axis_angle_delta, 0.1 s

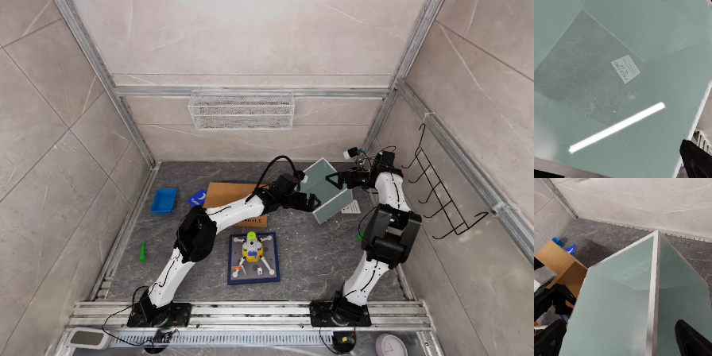R 452 -334 229, 54 70 -47, 57 -71 -41, 95. L 376 -227 156, 29 -78 -55, -55 -61 57, 95. Camera -131 -48 905, 65 -1 -76, 0 -100 1

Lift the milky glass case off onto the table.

right position: -1.2 2.7 -0.8; rotation: 0.83 0.36 0.43 7.5
left position: 0.7 -1.1 3.4; rotation: -0.73 -0.67 -0.13 5.7
